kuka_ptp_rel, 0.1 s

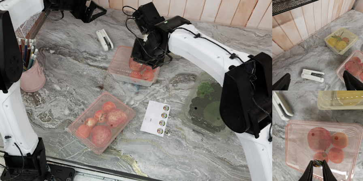R joints 44 133 118 -47 0 44, 408 84 97, 32 32 -89, 4 -95 -32, 19. L joints 8 111 90 -22 41 30, 521 263 210, 64 -58 -51, -67 -74 1, 92. Camera -111 6 720, 53 10 -84, 19 -98 1

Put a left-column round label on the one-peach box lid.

R: PTP_REL {A1 0.00, A2 0.06, A3 -0.04, A4 -0.03, A5 0.00, A6 0.00}
R: GRIP(16.9)
L: GRIP(92.2)
